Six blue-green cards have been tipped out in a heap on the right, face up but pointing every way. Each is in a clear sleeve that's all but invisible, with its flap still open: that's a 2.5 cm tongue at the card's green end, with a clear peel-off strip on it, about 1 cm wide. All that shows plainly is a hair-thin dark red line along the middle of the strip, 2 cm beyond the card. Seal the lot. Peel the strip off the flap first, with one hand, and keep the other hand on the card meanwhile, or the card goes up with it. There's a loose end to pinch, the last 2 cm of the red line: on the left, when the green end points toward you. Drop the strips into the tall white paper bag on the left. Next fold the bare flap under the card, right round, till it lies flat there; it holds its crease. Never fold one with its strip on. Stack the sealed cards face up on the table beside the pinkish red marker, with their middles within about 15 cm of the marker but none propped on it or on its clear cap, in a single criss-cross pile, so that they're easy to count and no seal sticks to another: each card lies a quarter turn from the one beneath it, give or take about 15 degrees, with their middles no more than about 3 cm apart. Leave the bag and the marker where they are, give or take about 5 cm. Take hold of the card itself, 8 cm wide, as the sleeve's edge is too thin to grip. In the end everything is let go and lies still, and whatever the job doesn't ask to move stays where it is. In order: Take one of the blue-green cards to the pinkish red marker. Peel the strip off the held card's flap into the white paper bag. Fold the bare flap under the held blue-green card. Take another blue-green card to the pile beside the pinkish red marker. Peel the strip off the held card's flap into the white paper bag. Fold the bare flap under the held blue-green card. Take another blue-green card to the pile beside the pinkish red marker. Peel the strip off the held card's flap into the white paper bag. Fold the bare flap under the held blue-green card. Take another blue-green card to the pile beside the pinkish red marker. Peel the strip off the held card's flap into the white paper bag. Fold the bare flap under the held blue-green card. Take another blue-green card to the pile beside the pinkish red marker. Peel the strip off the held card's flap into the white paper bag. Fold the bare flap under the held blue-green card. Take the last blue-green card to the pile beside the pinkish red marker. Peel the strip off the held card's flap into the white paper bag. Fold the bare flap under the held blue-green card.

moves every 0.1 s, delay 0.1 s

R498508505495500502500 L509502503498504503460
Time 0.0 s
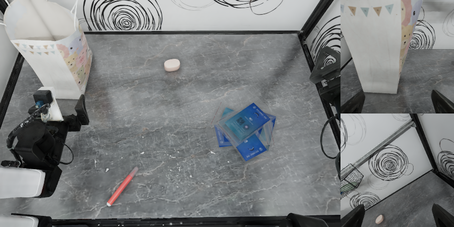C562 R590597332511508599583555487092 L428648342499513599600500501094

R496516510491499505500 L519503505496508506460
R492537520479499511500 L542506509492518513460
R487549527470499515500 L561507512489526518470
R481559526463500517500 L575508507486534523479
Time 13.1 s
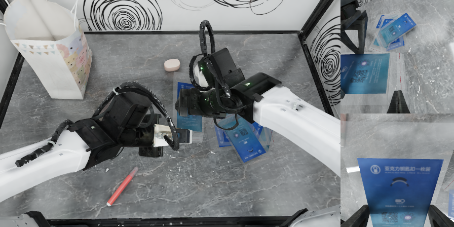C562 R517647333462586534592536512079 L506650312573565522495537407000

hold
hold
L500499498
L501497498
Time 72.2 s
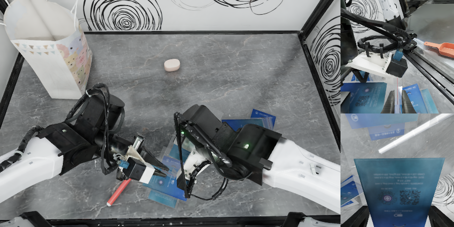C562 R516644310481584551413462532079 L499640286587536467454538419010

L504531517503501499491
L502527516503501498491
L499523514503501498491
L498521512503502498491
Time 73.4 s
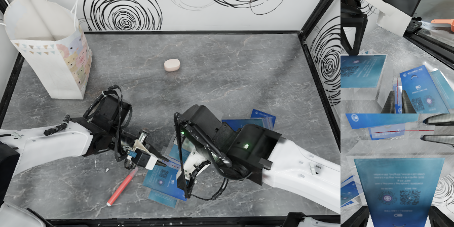C562 R516644310482584551413462532079 L500656298588536468455540420010

L508493514
L507494510
L505495503
L504494498
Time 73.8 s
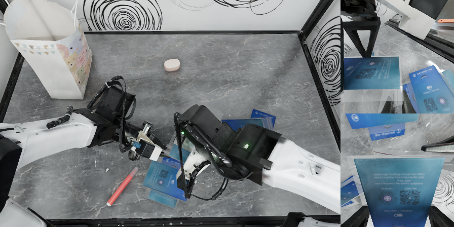C562 R516644310482584551413462532079 L502653302588536469455542421010

L503495496
L502494496
L502494497
L503494497
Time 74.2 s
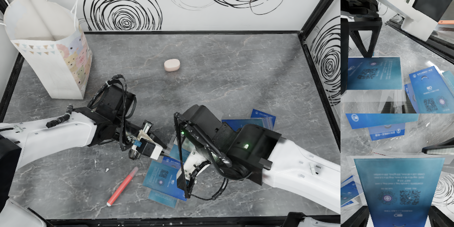C562 R516644310482584551413462532079 L502653301588536469455540420010

L503495497
L503495498
L502495498
L502495498
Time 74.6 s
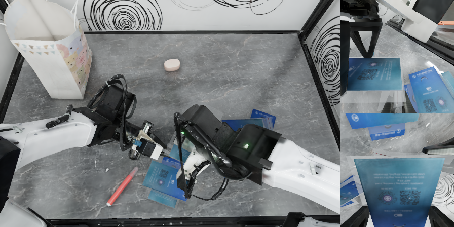C562 R516644310482584551413462531079 L502653301588536468455539420010

L502495499
L502497500
hold
hold
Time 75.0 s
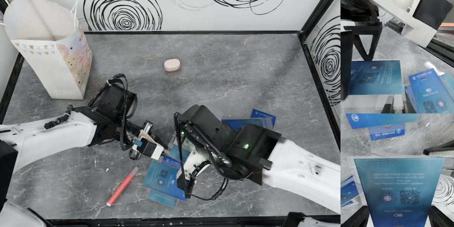C562 R516644310482584551413462531079 L503652301588536468455539420010

hold
L497499502501499500491
L494499504501497500491
L484496507501491500491
L476493509501486499491
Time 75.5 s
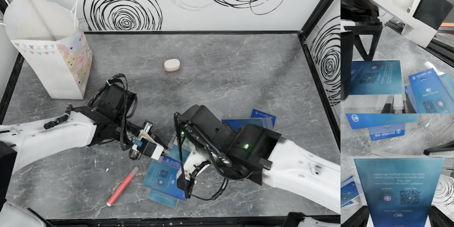C562 R516644310481584551413462531079 L502651301588536469456539420010

L465488516500477500491
L461486523498471502491
L461481539495465505491
L463479552492462507491
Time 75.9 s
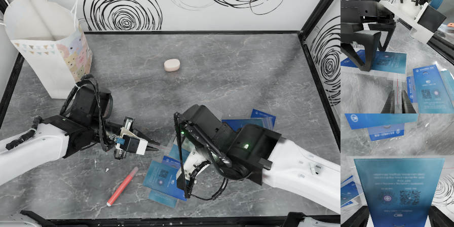C562 R516644310481584551413462531079 L491643306593535492477541412010

R495506496496499499490 L463479563488459508491
R490513492492498497490 L461477569485458508491
R479529481483497494490 L455473568485457506491
R470540472476495491490 L449471564485456505491
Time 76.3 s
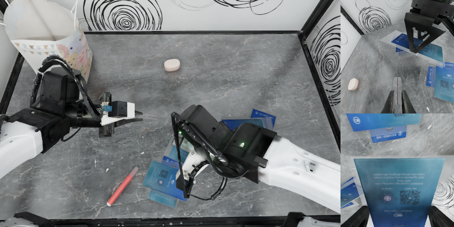C562 R514648309484588546411467532079 L480632325588540524511532406010

R466548460470495489490 L443470556485455502491
R469552452467497488490 L439468551485455501491
R477549452470499488490 L434467544486455498491
R484545454473500488490 L431465539487454497491
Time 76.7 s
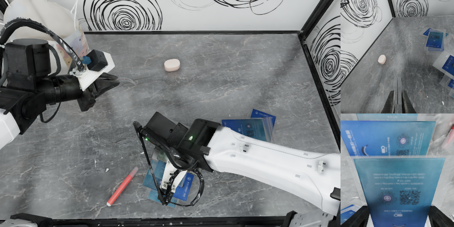C562 R502665299493598519407487533079 L465619341572545553549522416010

R493534466481502492490 L428464531489454495491
R498525477487502495490 L426462525490454494491
R502517486492503497490 L424460517492454492491
R502515490494502498490 L422459512494453491491
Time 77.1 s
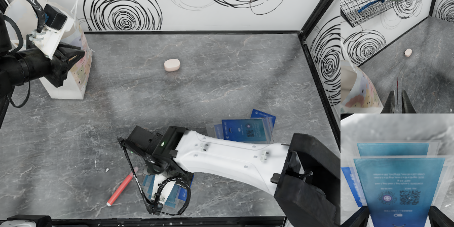C562 R500674293498600505406497534079 L445604349547547575581512442010

R503514491495501498490 L427465511495456491491
R504513491496501498490 L433469512496460492491
R505511491496501497490 L447483526496468494491
R505509492496501497490 L458498540496475496491
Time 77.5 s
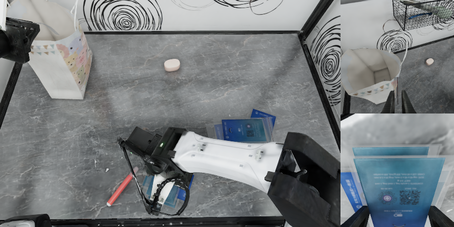C562 R499675292498600504406496535079 L427589352521544587597503475010

R505508492496501497490 L469515553494481498491
R505507492496501497490 L474522557494484500491
R505507492496501497490 L478519556497486501491
R505506493497501497490 L480515554500487502491
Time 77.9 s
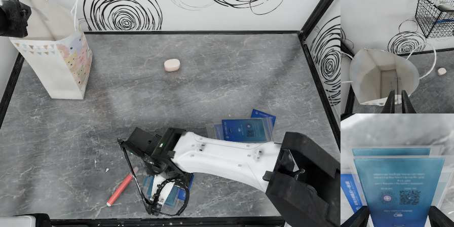C562 R499676292498600503406497535079 L421594368510551585599499488010

R504504494498501498514 L484509543502489502491
R504502495498500498514 L486505536503491502491
R503501496499500499511 L487500524504493502491
R503500498 L489497517504494502491
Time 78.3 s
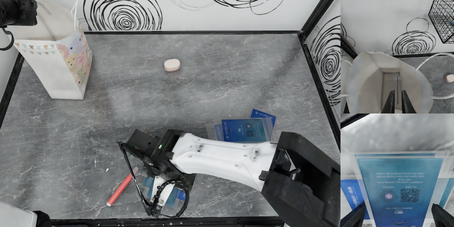C562 R500677291500600501407499536091 L420598377506553584600499494010

R502500499 L490497513504495502491
L491498512504495502491
L491500512503496502491
L491500512503496502491
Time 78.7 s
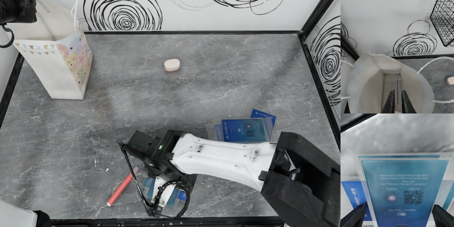C562 R500678290500600501407500536091 L419597378505552585600499495010

L493501511503496502515
L494500508502497502515
L496499504502498501513
hold
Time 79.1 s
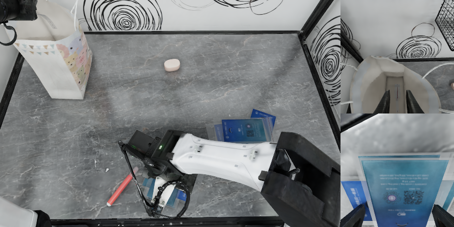C562 R500678290500600501407500536091 L417597380501550586600501498024

hold
L501502499
L501503498
L501503498
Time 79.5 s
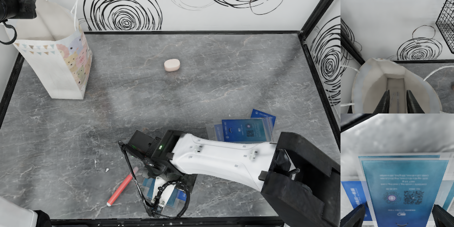C562 R500678290500600501407500536091 L417596381500549587600501499024

L501503498
L501503498
L501503498
L501503498
L501502499
hold
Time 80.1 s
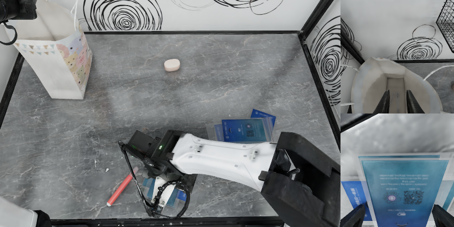C562 R500678290500600501407500536091 L417597381500550587600501499024

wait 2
R500495500 L502498490500502500500
R501491500 L502495482
R503481501500501500500 L505488461501505500500
R505474502 L507476444503507500500
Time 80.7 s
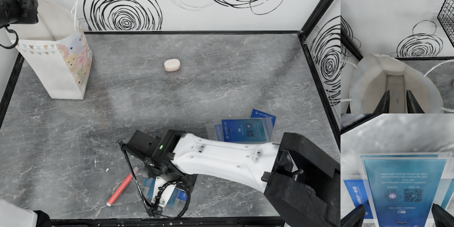C562 R501676290500600501407500536091 L418599377501552585600501498024

R513472516500509500500 L513474432505511501500
R520474529500516500500 L516477430505513502500
R534483545500526499500 L530497446502518504500
R544490555499533499500 L542515463499522507500
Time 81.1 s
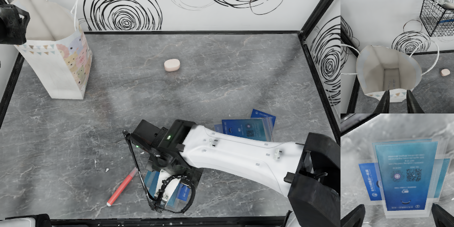C562 R506668296500600501412499547091 L422591355509546588599502488024

R551494557499536499500 L556533481496528510500
R554495556500537500500 L567541489495532512500
R557494550500537500500 L569538490498533513500
R560494547501537500500 L568533489501533514500
